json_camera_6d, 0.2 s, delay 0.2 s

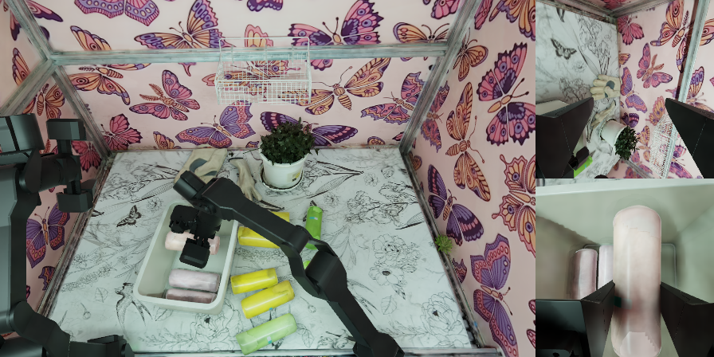R -188 170 827, -41 60 69, 13 -71 69, 38. L -393 -40 696, 1 -21 98, 1 -98 -21, 86. Camera 883, -1 -63 -77
{"right": {"position": [-0.188, 0.170, 0.827], "rotation": [-0.903, -0.372, -0.213, 0.130, -0.711, 0.691], "gripper": 0.038}, "left": {"position": [-0.393, -0.040, 0.696], "rotation": [-1.000, -0.011, 0.010, 0.009, -0.977, -0.214], "gripper": 0.086}}

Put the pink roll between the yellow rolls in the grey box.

{"right": {"position": [-0.188, 0.187, 0.847], "rotation": [-0.918, -0.355, -0.175, 0.133, -0.694, 0.708], "gripper": 0.033}, "left": {"position": [-0.392, -0.040, 0.696], "rotation": [-1.000, -0.012, 0.011, 0.010, -0.977, -0.214], "gripper": 0.086}}
